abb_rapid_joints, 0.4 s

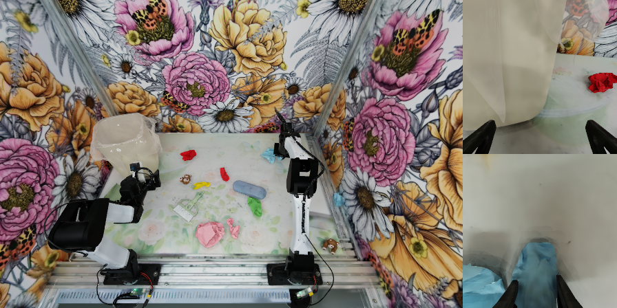R joints -4 146 128 -49 3 7, 582 -349 15, 37 -8 -92, -19 -98 1, 36. L joints 3 91 21 56 -2 -3, 398 327 103, 96 8 -26, 9 -100 4, 94. Camera -130 -72 878, 64 0 -77, 0 -100 0
T_ROB_R: MoveAbsJ [-3.6,146.4,127.8,-48.9,3.5,6.7], vmax, fine, tool0;
T_ROB_R: g_MoveTo 35.8;
T_ROB_L: MoveAbsJ [2.6,91.4,20.9,55.5,-2.3,-2.8], vmax, fine, tool0;
T_ROB_L: g_MoveTo 93.6;

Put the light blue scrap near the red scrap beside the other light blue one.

T_ROB_R: MoveAbsJ [-3.6,145.3,126.5,-46.0,3.6,7.2], vmax, fine, tool0;
T_ROB_R: g_MoveTo 0.0;
T_ROB_L: g_MoveTo 93.8;
